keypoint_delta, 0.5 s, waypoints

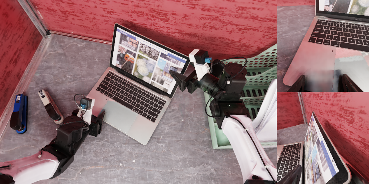R 143 602 352, -69 22 69, 71 1 70, 80. L -173 738 230, 27 53 80, 95 0 -32, 66. Camera 761, -1 92 39, 100 1 0

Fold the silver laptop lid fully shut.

R468476460497506494502508502 L496518492500519487491516491
